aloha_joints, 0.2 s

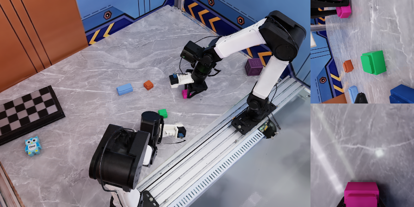R joints 19 89 41 -31 -14 -44, 246 -179 19, 12 29 -95, 89 -45 -3, 31. L joints -54 90 17 44 -3 89, 216 15 59, 55 -68 -48, -30 37 -88, 0. Camera -190 347 892, 45 -36 -82, -63 -78 0
[-0.943, 1.575, 0.304, 0.776, -0.053, 1.559, 0.00, 0.329, 1.551, 0.719, -0.537, -0.251, -0.760, 0.33]

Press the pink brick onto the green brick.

[-0.939, 1.687, 0.374, 0.871, -0.044, 1.560, 0.00, 0.339, 1.512, 0.765, -0.601, -0.241, -0.734, 0.21]
